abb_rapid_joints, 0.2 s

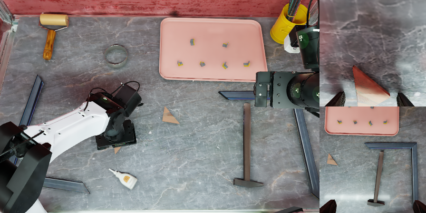R joints 16 81 106 -89 7 15, 276 -245 328, 47 -1 -89, -1 -100 1, 88. L joints -34 105 63 -47 1 -45, 253 129 13, -1 0 -100, 19 -98 0, 60. Camera 15 13 836, 40 -1 -92, 0 -100 1
T_ROB_R: MoveAbsJ [15.6,80.8,106.5,-88.7,7.2,14.5], vmax, fine, tool0;
T_ROB_R: g_MoveTo 88.0;
T_ROB_L: MoveAbsJ [-33.9,105.5,62.8,-47.5,0.6,-45.0], vmax, fine, tool0;
T_ROB_L: g_MoveTo 60.5;

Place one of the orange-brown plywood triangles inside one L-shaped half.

T_ROB_L: MoveAbsJ [-33.9,105.6,63.0,-47.5,0.6,-44.8], vmax, fine, tool0;
T_ROB_L: g_MoveTo 60.1;
